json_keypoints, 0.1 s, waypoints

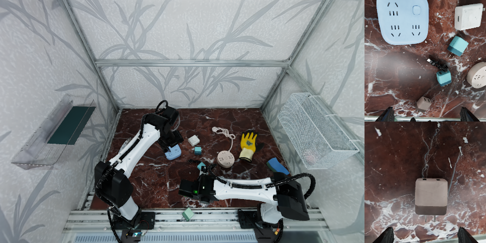R 111 -21 68, 25 -4 -97, -17 -98 -1, 64. L 299 107 196, 11 -28 -95, 45 -84 30, 64. Camera -80 77 864, 63 -1 -78, -1 -100 1
{"right": {"points": [80.6, -15.9, 183.5, 118.4, 20.7, 67.8, 103.8, -62.1, 67.4]}, "left": {"points": [286.5, 140.8, 310.7, 318.3, 72.2, 208.5, 280.3, 142.7, 183.7]}}

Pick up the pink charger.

{"right": {"points": [79.8, -16.5, 182.7, 117.7, 18.4, 66.5, 103.4, -64.3, 67.3]}, "left": {"points": [283.9, 135.0, 313.3, 310.8, 66.2, 209.8, 271.7, 136.7, 186.8]}}
